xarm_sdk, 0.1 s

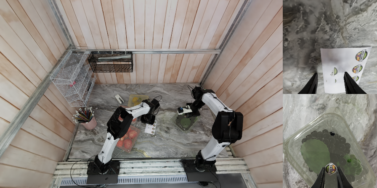R 309 -279 116, -5 24 -97, 99 15 -1, 21. L 297 6 22, -4 -5 -100, -28 -96 6, 45. Camera -123 67 901, 64 -1 -77, -2 -100 0
right.set_servo_cartesian([308.9, -279.1, 115.7, -179.2, -14.1, 98.6])
right.set_gripper_position(196)
left.set_servo_cartesian([296.7, 6.0, 21.9, 176.5, 1.1, -16.1])
left.set_gripper_position(411)

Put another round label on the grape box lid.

right.set_gripper_position(294)
left.set_servo_cartesian([296.6, 4.0, 8.9, 176.9, 1.0, -15.7])
left.set_gripper_position(413)
